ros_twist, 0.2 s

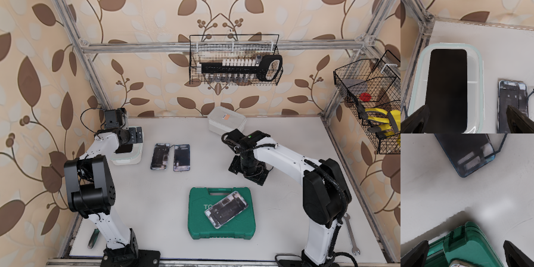R 298 -109 98, 12 -11 -99, -46 -89 4, 91. L 453 405 139, 65 11 -75, 17 -99 0, 90. Camera -176 18 893, 66 7 -75, 7 -100 -4

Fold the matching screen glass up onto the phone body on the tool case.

right_twist: {linear: {x: 0.196, y: -0.116, z: -0.040}, angular: {x: -0.05, y: -0.01, z: 0.75}}
right_gripper: {position: 0.092}
left_twist: {linear: {x: 0.000, y: 0.000, z: 0.000}, angular: {x: 0.00, y: 0.00, z: 0.00}}
left_gripper: {position: 0.091}
